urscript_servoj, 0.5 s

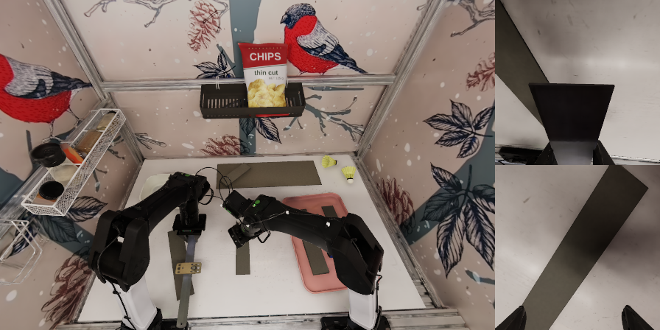R joints 53 112 88 -52 5 18, 278 21 78, 21 14 -97, 54 -84 0, 74. L joints -19 107 82 -81 1 -20, 262 212 85, -27 8 -96, 3 -100 -9, 27. Camera -62 18 811, 68 -1 -73, -2 -100 -1
servoj([0.9189, 1.9591, 1.5419, -0.9059, 0.0875, 0.3133]) # right
rq_move(44) # right
servoj([-0.3269, 1.8633, 1.4251, -1.4069, 0.0245, -0.3566]) # left
rq_move(178) # left

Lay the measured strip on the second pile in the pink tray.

servoj([0.9070, 2.2228, 1.8326, -1.0279, 0.2009, 0.8436]) # right
rq_move(26) # right
servoj([-0.3206, 1.8572, 1.4202, -1.4110, 0.0087, -0.3367]) # left
rq_move(218) # left
